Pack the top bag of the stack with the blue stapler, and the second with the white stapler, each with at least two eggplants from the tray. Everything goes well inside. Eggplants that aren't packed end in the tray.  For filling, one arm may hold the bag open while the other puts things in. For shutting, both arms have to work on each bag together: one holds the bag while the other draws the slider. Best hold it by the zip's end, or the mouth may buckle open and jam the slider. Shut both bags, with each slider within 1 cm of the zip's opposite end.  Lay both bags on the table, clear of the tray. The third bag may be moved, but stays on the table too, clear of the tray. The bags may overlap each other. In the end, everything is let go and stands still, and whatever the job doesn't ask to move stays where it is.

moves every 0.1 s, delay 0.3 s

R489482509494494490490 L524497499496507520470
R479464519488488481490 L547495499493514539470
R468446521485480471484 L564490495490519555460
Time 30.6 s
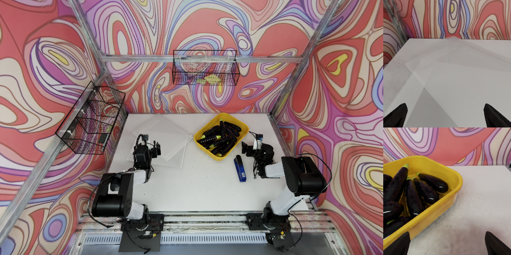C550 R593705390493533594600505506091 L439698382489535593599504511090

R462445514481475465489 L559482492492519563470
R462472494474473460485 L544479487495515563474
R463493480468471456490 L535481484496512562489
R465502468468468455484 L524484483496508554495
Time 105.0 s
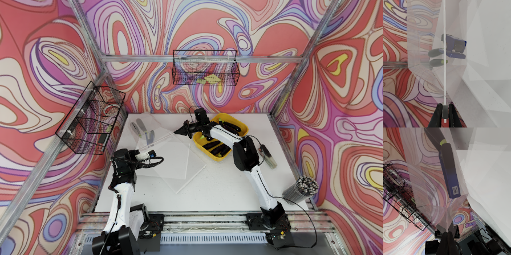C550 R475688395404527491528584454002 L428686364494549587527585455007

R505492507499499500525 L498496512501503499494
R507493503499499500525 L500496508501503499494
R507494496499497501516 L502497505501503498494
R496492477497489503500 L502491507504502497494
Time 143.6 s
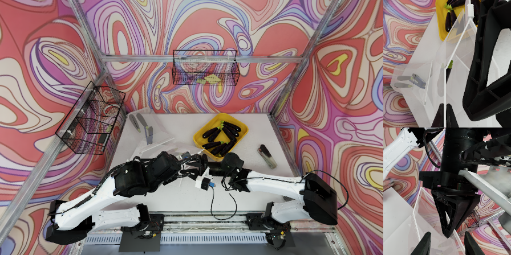C550 R491647320401489501510416554041 L483652328524566572551554433001

R499504501
R500503501
R500502501
R500502501
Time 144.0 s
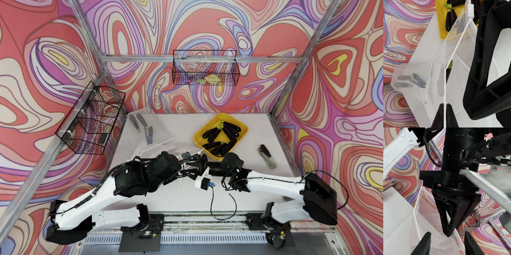C550 R491648320401489501509416554041 L483652329523566572551554433001

hold
hold
L502499500
L502499500
R510502496 L502499500
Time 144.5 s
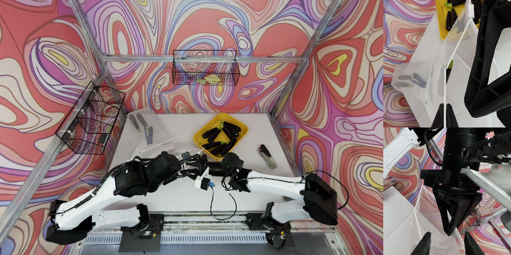C550 R491648320400490501509416554041 L483652329523566572551555434001

R520504493 L502499500
R535505494500500499500 L502499500
R544502498502500499500
R552493502504499501500 L498501500
R555498505505498498500 L497501500
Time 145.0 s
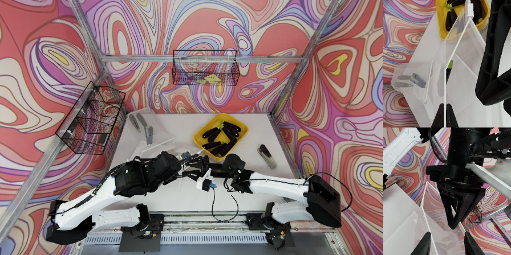C550 R494652320400495504507417556041 L483652328524566571551554433001

R555507507503497495505 L497501500
R554512505503496494505 L496501501
R553514501501496495505 L496502501
R552514497499496496500 L496502501
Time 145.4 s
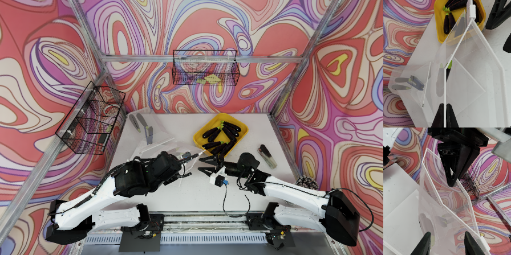C550 R512658329402503519508417555042 L484652328527565571552552432001

R551513495496497498500 L496502501
R551511495494499500500 L496502501
R551511496491502502500 L496502501
R550510497489505504500 L497502501
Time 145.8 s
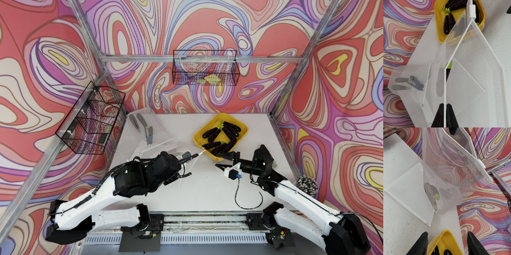C550 R533668339407516533507420559048 L484652328527565571552552432001

R548508499487509507507 L498502500
R547506502486512508507
R546504506484515510506
R546501511484518511500
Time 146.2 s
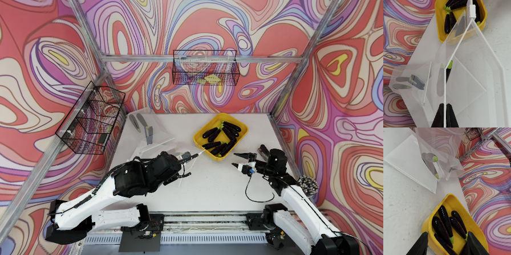C550 R556678346418527550519430569050 L484652328525565571552553433001

R546497517484519512500
R548493522484521512500
R551494525484523511500
R554496527484525511500
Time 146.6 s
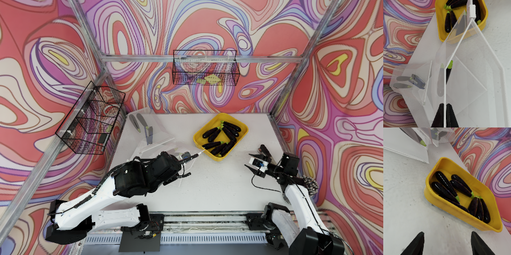C550 R577687349435540565544451575057 L483652328525565571552553433001

R555500526485525510500
R555501526485525509500
R552502525488523508500
R549502525490521507500
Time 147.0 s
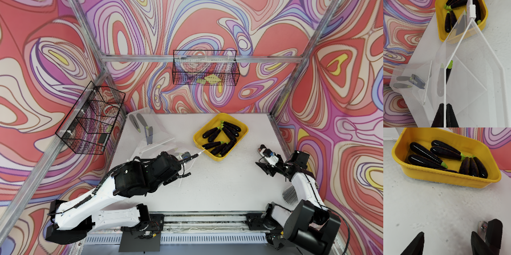C550 R597695355452556568570478567057 L483652328525566571552553433001

R541499523494518505500
R534496523497515504500
R524490522502510503500
R518486521505507502500
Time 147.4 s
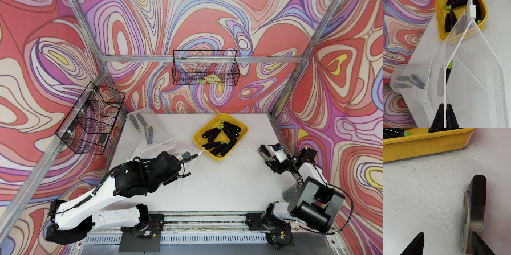C550 R614704357467571562587498549057 L483652328525566571552553433001

R511482521509504502500
R506479521511501502500
R503477522513500502500
R502476523514499502500
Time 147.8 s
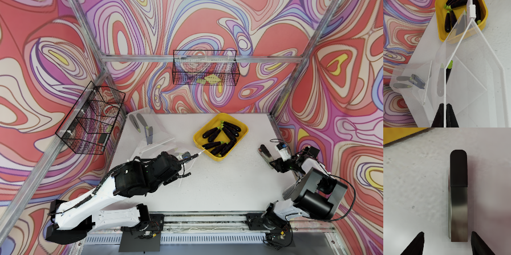C550 R622709358474578556593504537057 L483652328525566571552553433001

R501476523514499502500
R501475523514498502500
R500477522514498501500
R498480518512497502500
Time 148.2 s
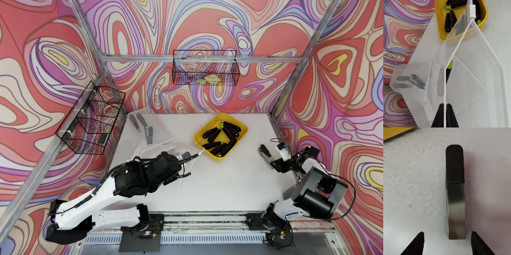C550 R623709357475579556594504535057 L483652328525566571552553433001

R496486513510497503500
R495489508507497502500
R495492505505498502500
R497495502502498501500
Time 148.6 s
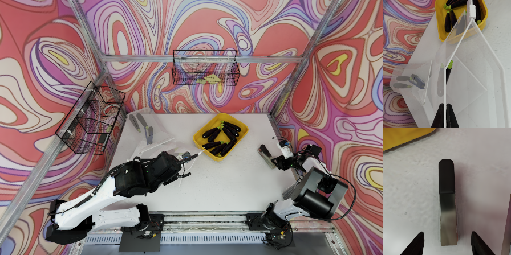C550 R624706361476576561594501535057 L483652328525566571552553433001

R498497500
R499499500
R499500498
R499501498
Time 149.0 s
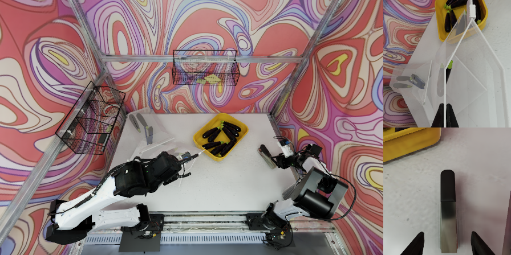C550 R624704363474572565593502536057 L483652328525566571551554433001

R499501498
R499501498
hold
hold
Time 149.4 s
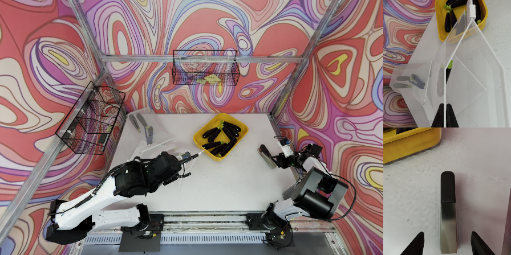C550 R623703363473571565593502537057 L483652328525566571551554433001

hold
hold
R501518501
R502536502500499499500
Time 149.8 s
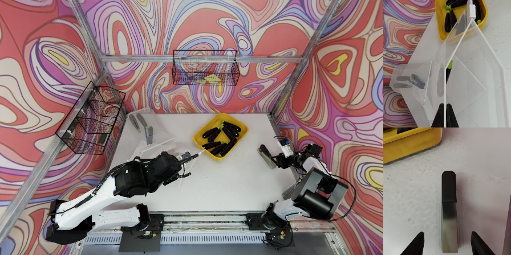C550 R623703363473572564593502537057 L483652328525566571551554433001

R501548502
R500553501
R501539502
R503527504
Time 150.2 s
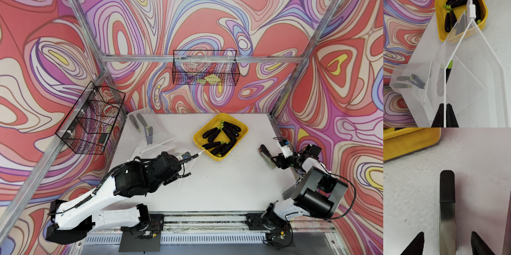C550 R623707363473571565593501537057 L483652328525566571551554433001

R503517503
R501513501
R499512499500499500492
R497512497499499501492
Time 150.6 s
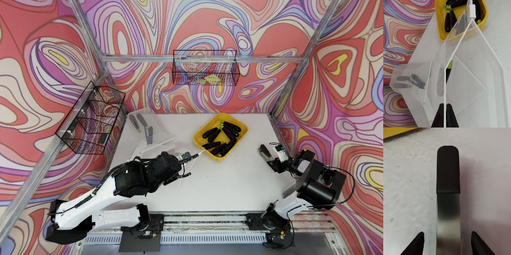C550 R624718364473572564593501538057 L483652328525566571551554433001

R496513496498500502484
R496510496498500502484
R497507497499500502484
R496507496498500502484
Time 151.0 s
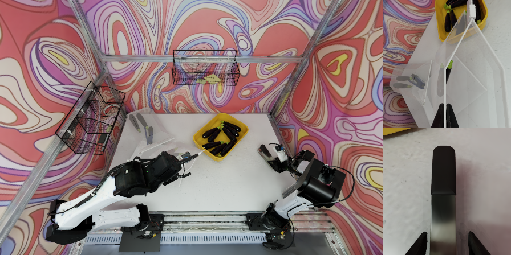C550 R625719365474571565592499538047 L483652328525566571551554433001

R496507496498500502484
R496507496498500502484
R496507495498500502492
R496507496498500502492
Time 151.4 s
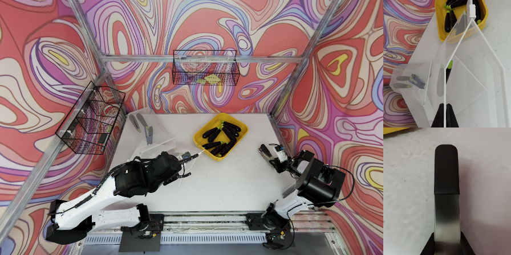C550 R625719365474571566592498538026 L483652328525566571551554433001

R497507496498500502492
R497507496498500502490
R497506496
R497505497
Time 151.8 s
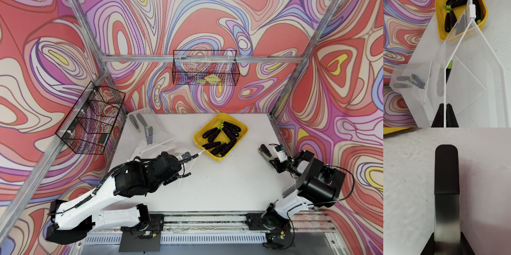C550 R625719365474571566592498538026 L483652328525566571551554433001

R498504498
R498505498
R498504498
R498503498
R498503498
R498502498
R498502498
R498502498
R498503498
R498502498
R498502498
R498502498
R498502498
R498484498
R498466498
R490453497497500502490
R483438498496500501490
R472428504497501499490
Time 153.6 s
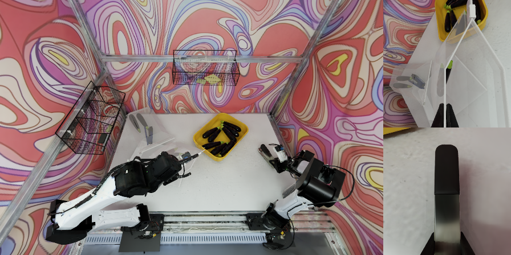C550 R624719365474571566592499538026 L483652328525566571551554433001

R464422509500501496490
R457423508502503495490
R453427504502506496490
R452430498503509497490
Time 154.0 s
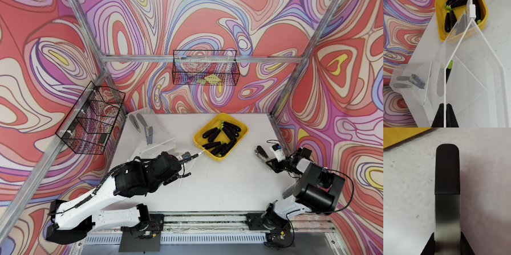C550 R614713360467576555591511540026 L483652328525566571551554433001

R453430494505511497490
R456429489507513499490
R457429485509514501490
R460429479510516504490
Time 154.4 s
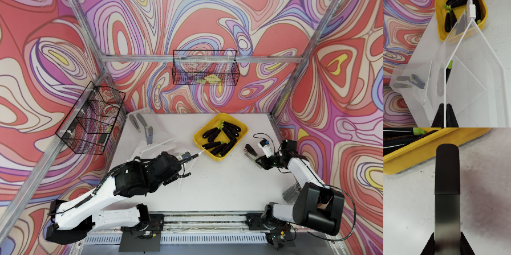C550 R594703356465581547590514542026 L483652328525566571551554433001

R462428475512517507490
R466425471513519512490
R469423468514521516490
R472422465512523524490
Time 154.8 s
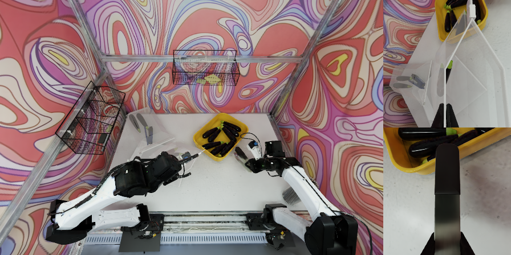C550 R576695346466584543591517539026 L483652328525566571551554433001

R474421463510525530490
R476420462504527538490
R476419463499528544490
R473415469493528548490
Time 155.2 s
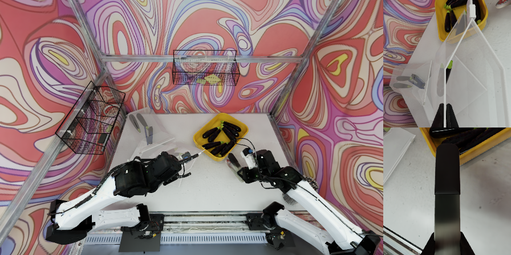C550 R561687329461582543591526533026 L483652328525566571551554433001

R470412474488528550490
R466405483485527550490
R460400488484525550490
R454396493484523549490
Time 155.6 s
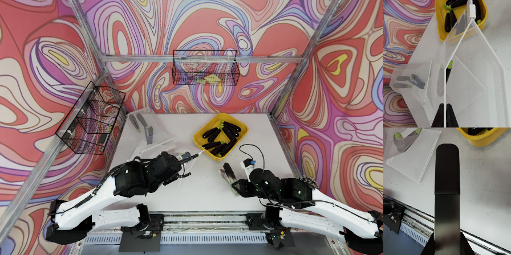C550 R549678311446575538584551519026 L483652328525566571551554433001

R451393493485520548490
R449392492485517547490
R449392491485515546490
R452395492486514544490
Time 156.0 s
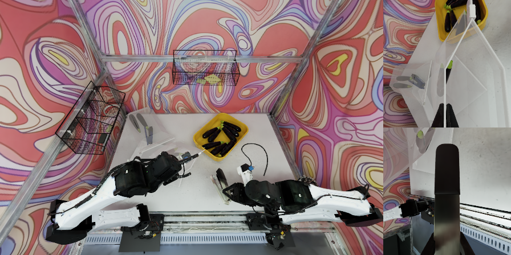C550 R534668301435569532571570495026 L483652328525566571551554433001

R456397492487513542490
R465401496490512539490
R473405500491511537490
R484410505494510533490
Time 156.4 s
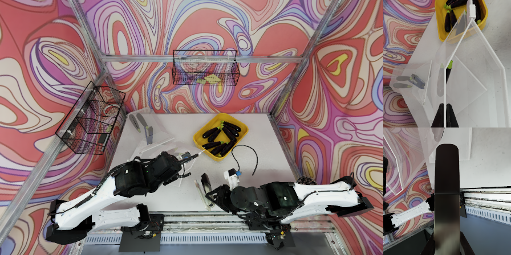C550 R516660293426562527558579478026 L483652328525566571551554433001

R492413508496509531490
R499415510498509529490
R503417511499508528490
R505418511500508526490
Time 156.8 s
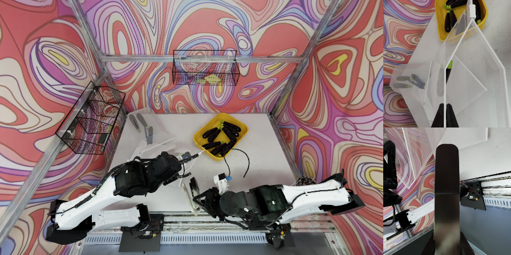C550 R505655289421557525549582469026 L483652328525566571551554433001

R506419511500507526490
R507420511501507525490
R507421512501507525490
R508426511501507524490
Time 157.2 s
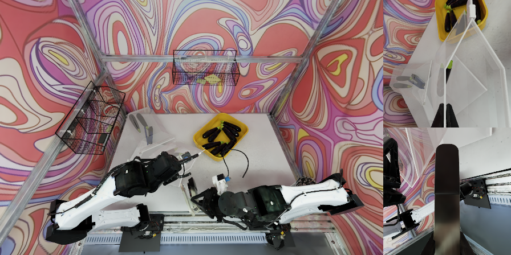C550 R503654289420555525546582467026 L483652328525566571551554433001

R509438510500506520490
R507457507500504513490
R503479504500502506490
hold
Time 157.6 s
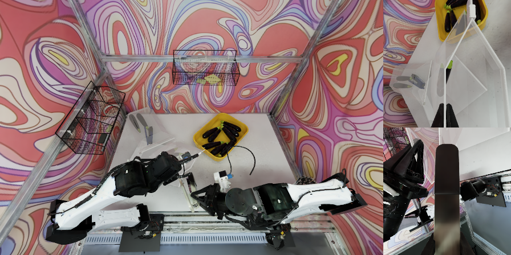C550 R503642290415544528534588466026 L483652328525566571551554433001

R499508499
R499509499500499497490
R499508499500499497490
R499508499
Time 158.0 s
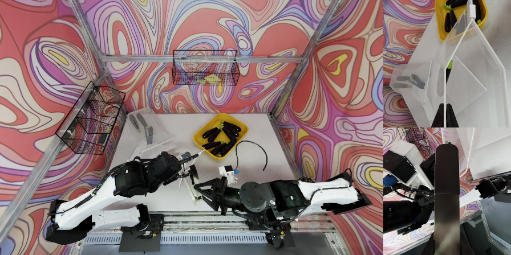C550 R505632292411534531523591465026 L483652328525566571551554433001

R499508499
R499507499
R500506498
R500505498
R500504498
R500503499
hold
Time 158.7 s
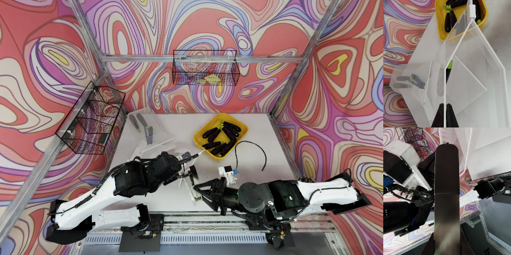C550 R505633292412535531524591465026 L483652328525566571551554433001

hold
hold
hold
R496505507
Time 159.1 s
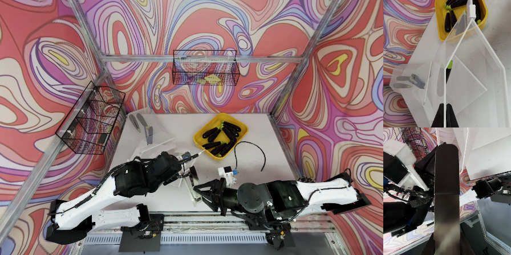C550 R505635291412536531525590465026 L483652328525566571551553433001

R492511513
R489515517
R487513518
R485511517500500503490
R484514519500502502490
R485521526499505498490
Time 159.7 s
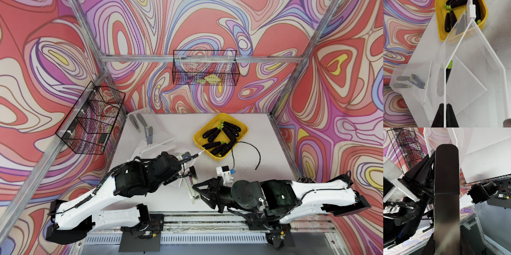C550 R504640295414539531528589464026 L483652328524566571551554433001

R486529531498508495490 L502499499
R488534537497510491490 L504498498499502497499
R490533538496512491490 L503498498499501497499
R492516531496510496490 L500498499
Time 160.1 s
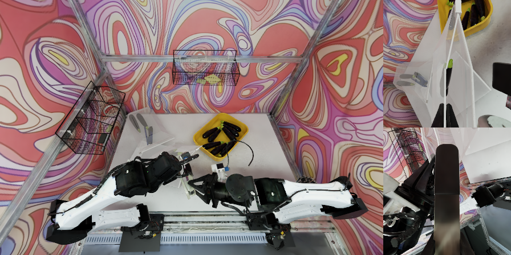C550 R499643300412537531524589462026 L482653329522565573551556435001

R494504527497509500490 L499498500
R496495521498507502490 L498498500
R496490517499505503490 L498498500
R496485511500503504490 L498498500
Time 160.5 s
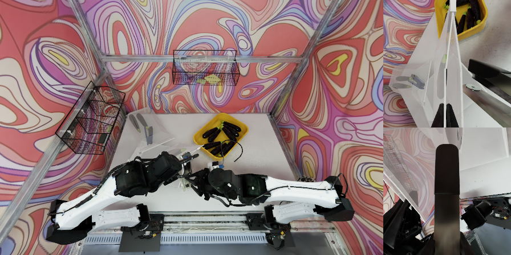C550 R497657310422550538532583455026 L484653328525566571551553433001

R496483507500502505490 L498498501
R496482505501502505490 L498498501
R496482505501502505490 L498499501
R496482505501502505520 L498500501
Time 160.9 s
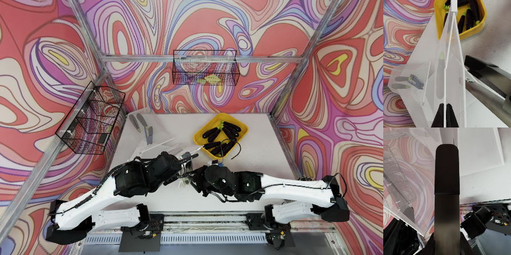C550 R497660314425553540532582452026 L484653328525566571552552432001

R496482505501502505520 L498500501
R497485505501502504513 L498500501
R501499504 L498500501
R504511502499501496500 L498501501
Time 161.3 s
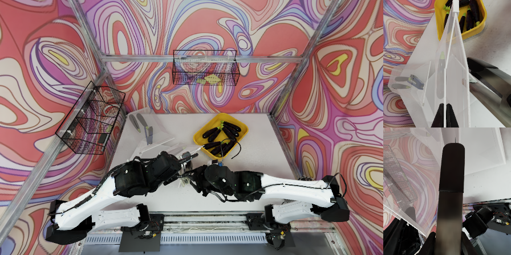C550 R496657314423550540529583452037 L484652328526566571552552433001

R504513501499501496500
R504513500499500496500
R503513499499500496500
R503512499499500496500
